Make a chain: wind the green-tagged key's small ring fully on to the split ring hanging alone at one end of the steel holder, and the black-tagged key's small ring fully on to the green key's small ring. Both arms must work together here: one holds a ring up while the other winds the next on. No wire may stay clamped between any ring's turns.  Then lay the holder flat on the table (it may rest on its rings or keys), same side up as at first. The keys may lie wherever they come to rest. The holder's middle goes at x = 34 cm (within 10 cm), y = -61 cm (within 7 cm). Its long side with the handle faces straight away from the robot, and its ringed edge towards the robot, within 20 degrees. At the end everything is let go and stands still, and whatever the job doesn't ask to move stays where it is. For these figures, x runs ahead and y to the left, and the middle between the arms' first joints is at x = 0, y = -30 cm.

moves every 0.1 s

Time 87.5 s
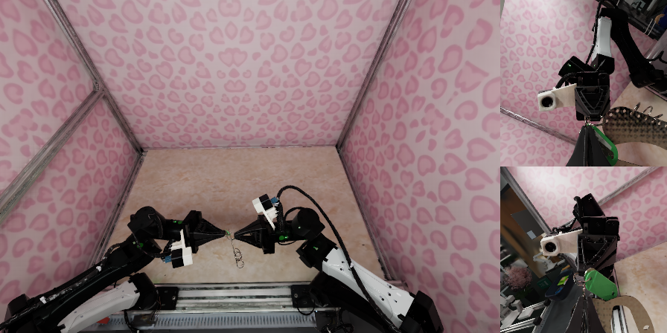C550 R490644303401490486483553583001 L482639305599490487503587451001

R499501484498490503499 L500496481501510496500
R499501484498490502499 L500496481501510497500
R499502484498490502499 L500496481501510497500
R499504488497492501499 L500498485501509498500
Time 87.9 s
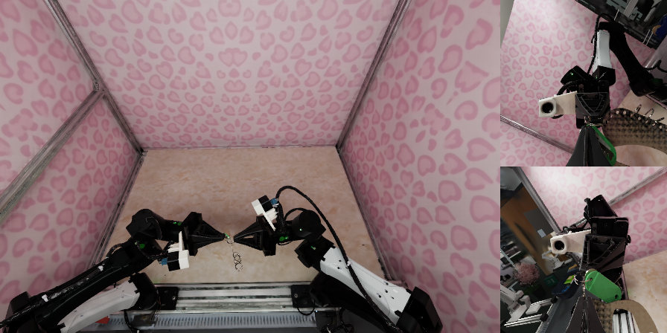C550 R490643300403486480475551582001 L482637302597486482503587451001

R499506491497494500499 L500501488501507499500
R499507493497496498499 L500502491500505500500
R499508494497496498499 L500503491500505500500
R499508494497496498499 L500503492500504500500
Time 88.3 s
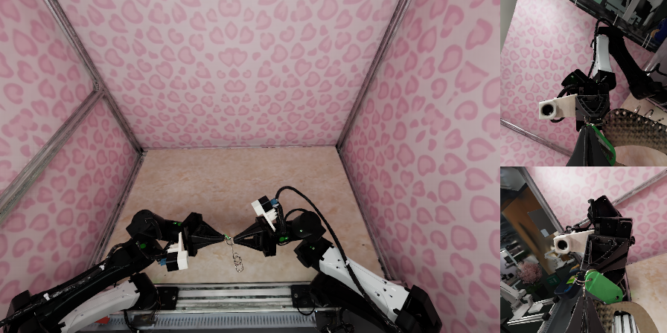C550 R490642300404485478473551582001 L482637302597485480503587451001

R499508495497497498499 L500503492500504500500
R499507496497497498499 L500502494501504501500
R499506498497498498499 L500501496
R499505500498499498499 L500500497
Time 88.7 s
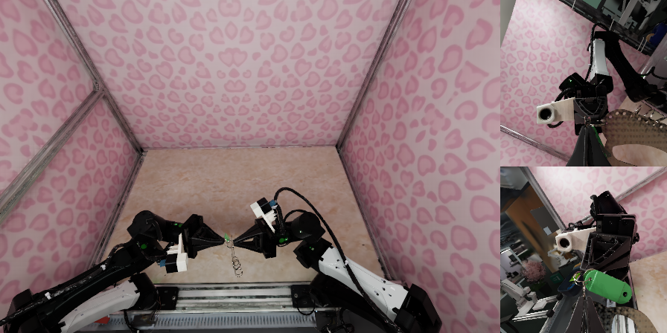C550 R490643298404486475472552580001 L482638300596486477501587451001

R499503500
R499503501
R499503501
R499503501
